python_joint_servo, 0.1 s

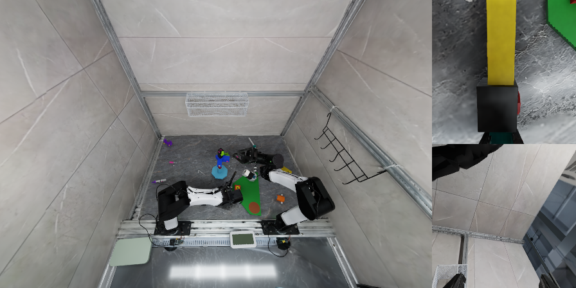R joints 19 89 43 82 -65 -78, 278 -49 355, 3 97 25, -38 -22 90, 67. L joints -72 100 59 -41 -12 -55, 130 10 36, 22 -5 -97, -27 -96 -1, 16. Camera -122 65 910, 65 -1 -76, -1 -100 0
right.servo_j([0.335, 1.545, 0.759, 1.430, -1.132, -1.353])
right.gripper.move(0.067)
left.servo_j([-1.255, 1.751, 1.022, -0.724, -0.208, -0.961])
left.gripper.move(0.016)

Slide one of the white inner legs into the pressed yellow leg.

right.gripper.move(0.068)
left.servo_j([-1.255, 1.770, 1.005, -0.683, -0.204, -0.958])
left.gripper.move(0.000)
